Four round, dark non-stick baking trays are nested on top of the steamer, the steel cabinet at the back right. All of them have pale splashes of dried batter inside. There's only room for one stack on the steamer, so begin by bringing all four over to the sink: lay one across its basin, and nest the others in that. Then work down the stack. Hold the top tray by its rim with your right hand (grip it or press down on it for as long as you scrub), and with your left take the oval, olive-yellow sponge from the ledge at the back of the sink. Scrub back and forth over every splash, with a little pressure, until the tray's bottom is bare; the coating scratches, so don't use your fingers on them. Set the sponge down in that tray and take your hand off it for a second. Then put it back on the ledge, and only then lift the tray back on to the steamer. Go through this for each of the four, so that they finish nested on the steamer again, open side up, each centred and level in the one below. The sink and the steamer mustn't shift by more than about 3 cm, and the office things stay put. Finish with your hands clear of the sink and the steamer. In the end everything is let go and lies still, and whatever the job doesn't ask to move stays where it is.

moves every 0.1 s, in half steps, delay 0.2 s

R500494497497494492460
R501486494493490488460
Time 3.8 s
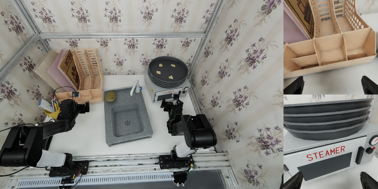C552 R553681385505515599600506494088 L401687380494544589599510502088

R497474490489480476460
R497462490487472467476
R494464492481466459485
R489474493474464457500
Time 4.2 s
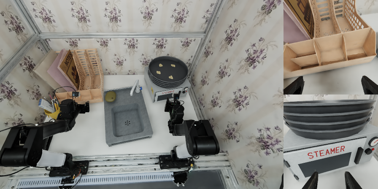C552 R554676384500517598600497501026 L401687380494544589599510502088

R485484491470462455500
R486486488467460455500
R489484486467460455500
R491478485468458456500
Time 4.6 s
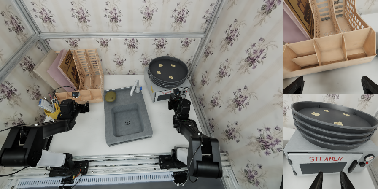C552 R555670384491526596597480515025 L401687380494544589599510502088

R489476483470458455500
R489478483471458456500
R488480484471458456500
R491482485471460456500
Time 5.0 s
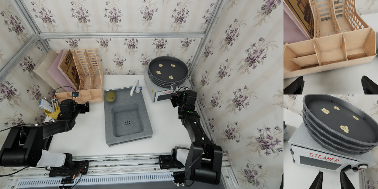C552 R555663384483541590586463534025 L401687380494545589599510502088

R493488488468460456500
R494488489470460458500
R497486492470460458500
R497486492470462458500
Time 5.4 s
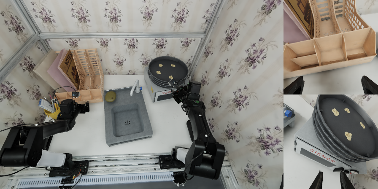C552 R556657385478554581570451552025 L401687380494545589599510502088

R497486492470462458500
R498486494471462456500
R499488498471462456500
R497490500471462456500
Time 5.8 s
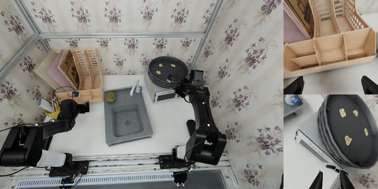C552 R557652387478567571549445568025 L401687380494545589599510502088

R497490500468464456500
R499490498468464456500
R502490499468464456500
R504492495467464455500
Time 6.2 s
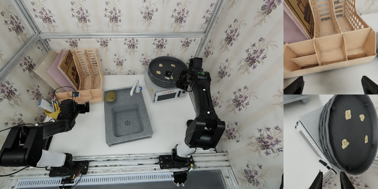C552 R557647392482578560525445579025 L401687380494545589599510502088

R505492494467464455500
R504492492464464454500
R504502482470474468500
R502516470474482480500
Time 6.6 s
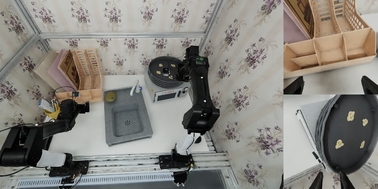C552 R558641398491586551500449586025 L401687380494545589599510502088

R502524460477490490500
R499516470485494494500
R500510480489496496500
R499508486492496496500
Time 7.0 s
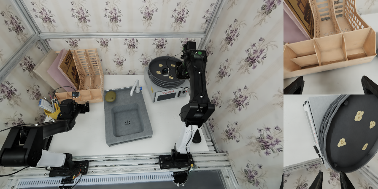C552 R558642396495590544491456589025 L401687380494545589599510502088

R497506490493496498500
R496504495
hold
hold
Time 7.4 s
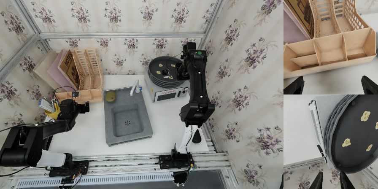C552 R558643394496591541489459591025 L401687380494545589599510502088

hold
hold
hold
hold
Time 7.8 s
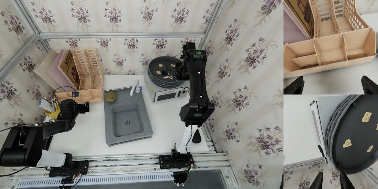C552 R558643394496592540489460591025 L401687380494545589599510502088

hold
R502508506503498500500
R505520514503494500500
R510540523501488502500
R515544529504486502500
R512530526507488502500
R512528526508488504500
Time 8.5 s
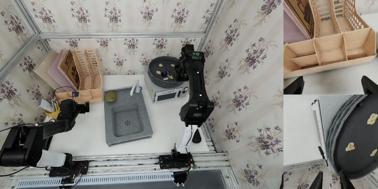C552 R559650396494593537484463591025 L401687380494545589599510502088

R508524527508490504500
R507526525508490504500
R506518518505492504500
R505518516505494504500
